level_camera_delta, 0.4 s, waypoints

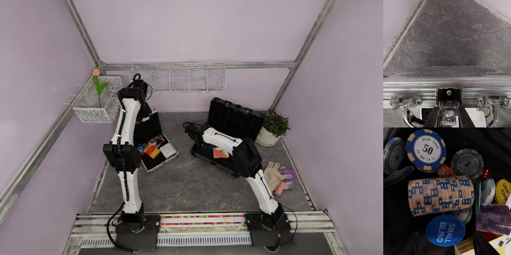R 111 812 534, 38 82 42, 92 -35 -16, 59. L -276 623 579, -24 91 34, 82 1 57, 23. Camera 879, 0 78 63, 100 0 0

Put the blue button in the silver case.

R502514500498501500501 L500500500501500500485
